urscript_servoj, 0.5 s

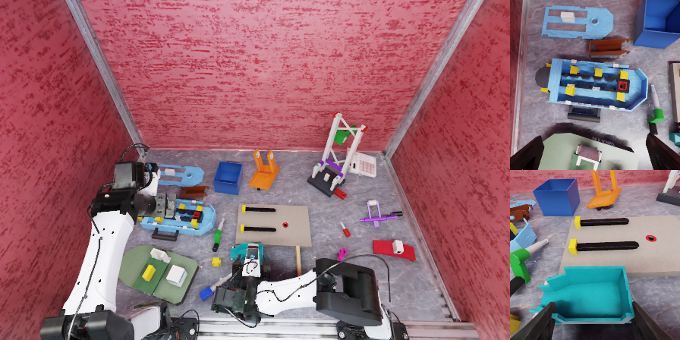R joints 83 117 66 -25 64 77, 199 49 69, 91 -1 -42, -3 -100 -3, 70. L joints 8 69 69 -58 4 6, 298 334 229, 53 0 -85, 1 -100 0, 97. Camera -122 37 898, 65 1 -76, 2 -100 1
servoj([1.4403, 2.0428, 1.1479, -0.4349, 1.1187, 1.3471]) # right
rq_move(70) # right
servoj([0.1337, 1.2104, 1.1957, -1.0038, 0.0695, 0.1122]) # left
rq_move(0) # left

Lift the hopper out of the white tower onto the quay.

servoj([1.4403, 2.0392, 1.1476, -0.4349, 1.1139, 1.3462]) # right
rq_move(15) # right
